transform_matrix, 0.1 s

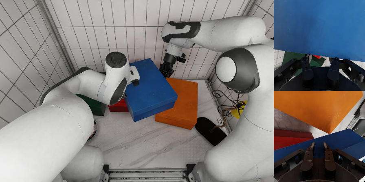R 493 -100 256, -49 30 -82, -85 -35 38, 23. L 370 147 295, 38 7 -92, -86 -35 -38, 48. Camera -125 57 881, 64 0 -77, 0 -100 -1
right matrix: 0.175 -0.853 -0.491 0.493 -0.887 -0.353 0.298 -0.100 -0.428 0.383 -0.819 0.256; gripper: 0.023
left matrix: 0.348 -0.857 0.379 0.370 -0.934 -0.350 0.067 0.147 0.075 -0.378 -0.923 0.295; gripper: 0.048

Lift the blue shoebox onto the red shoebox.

right matrix: 0.084 -0.858 -0.506 0.502 -0.883 -0.299 0.361 -0.055 -0.462 0.416 -0.783 0.255
left matrix: 0.255 -0.878 0.404 0.416 -0.961 -0.276 0.007 0.143 0.105 -0.391 -0.915 0.298
